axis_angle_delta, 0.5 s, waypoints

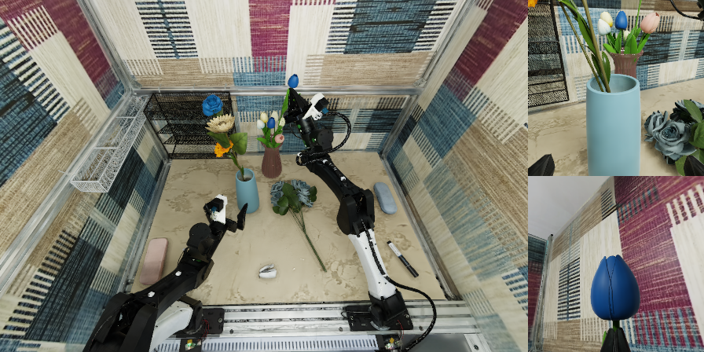R 592 -37 462, 52 40 75, 68 -73 -8, 2. L 329 172 202, 92 -39 -1, -39 -92 0, 90. Camera -85 59 870, 62 0 -78, -2 -100 -2

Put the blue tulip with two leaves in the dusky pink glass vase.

right position: 3.3 -0.9 -10.9; rotation: 0.37 0.30 0.88 14.6; gripper: 0.0
left gripper: 9.1
